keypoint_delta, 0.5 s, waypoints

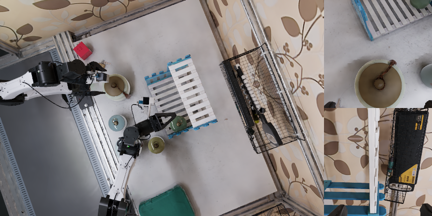R 43 1011 19, 92 -1 39, -2 -100 1, 76. L -253 1068 169, 66 75 -4, -6 0 -100, 90. Camera 1296, 0 100 5, 100 0 0

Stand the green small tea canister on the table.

R529493351474508545476499545 L602514483459494453529494446
